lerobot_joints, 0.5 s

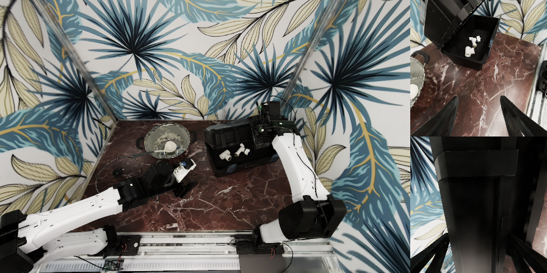R joints 1 89 92 -53 2 78, 414 -302 262, 62 -1 -78, -76 -22 -61, 93. L joints -56 72 50 -14 -1 0, 222 -11 193, 47 -66 -59, -82 -58 0, 71. Camera -39 -63 796, 62 -2 -78, -1 -100 1
{"right_j1.pos": 1.5, "right_j2.pos": 88.7, "right_j3.pos": 91.6, "right_j4.pos": -53.1, "right_j5.pos": 2.3, "right_j6.pos": 77.5, "right_grip.pos": 100, "left_j1.pos": -55.9, "left_j2.pos": 71.6, "left_j3.pos": 49.9, "left_j4.pos": -13.9, "left_j5.pos": -0.8, "left_j6.pos": 0.0, "left_grip.pos": 76}

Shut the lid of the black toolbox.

{"right_j1.pos": -3.4, "right_j2.pos": 71.4, "right_j3.pos": 60.0, "right_j4.pos": -36.2, "right_j5.pos": -2.1, "right_j6.pos": 74.6, "right_grip.pos": 100, "left_j1.pos": -55.9, "left_j2.pos": 71.6, "left_j3.pos": 49.9, "left_j4.pos": -13.9, "left_j5.pos": -0.8, "left_j6.pos": 0.0, "left_grip.pos": 76}
